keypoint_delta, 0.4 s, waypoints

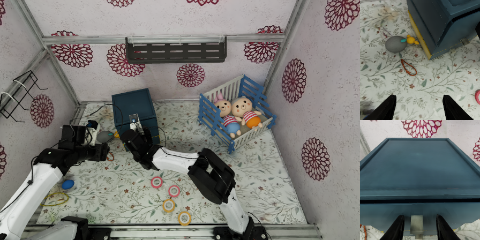R -197 697 537, -24 32 92, 97 -1 26, 43. L -342 692 431, 9 78 62, 99 0 -15, 64. Camera 884, -1 76 64, 100 1 0

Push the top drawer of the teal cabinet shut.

R499499508499500498490500499 L500500500496500501504500499
